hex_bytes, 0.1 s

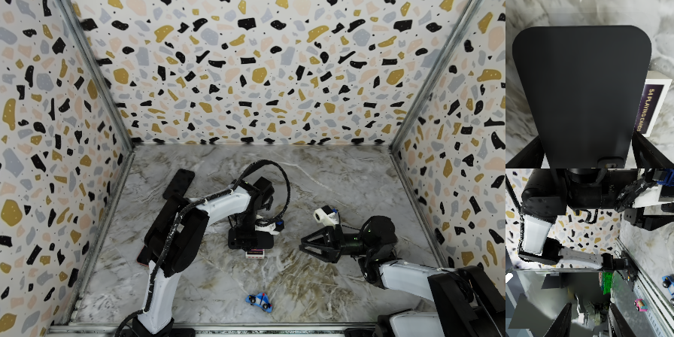R 149 691 333, -100 0 -1, 0 100 -2, 35. L -7 853 436, 1 100 -2, 2 -2 -100, 78. Camera 889, 1 76 65, 100 -1 0

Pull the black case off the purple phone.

8008008008008008009E6802804800800800800373
